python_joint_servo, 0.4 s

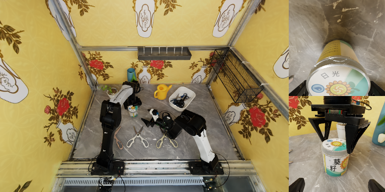R joints 42 130 44 85 -15 0, 345 64 85, 54 84 -2, 84 -54 -1, 86. L joints -20 127 113 -77 1 -38, 407 167 91, -3 0 -100, 33 -94 -1, 80. Camera -126 69 888, 63 1 -77, 0 -100 -1
right.servo_j([0.729, 2.266, 0.765, 1.478, -0.267, 0.003])
right.gripper.move(0.086)
left.servo_j([-0.345, 2.225, 1.968, -1.336, 0.012, -0.663])
left.gripper.move(0.080)

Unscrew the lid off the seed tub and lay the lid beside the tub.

right.gripper.move(0.087)
left.servo_j([-0.345, 2.224, 2.005, -1.363, 0.007, -0.664])
left.gripper.move(0.038)
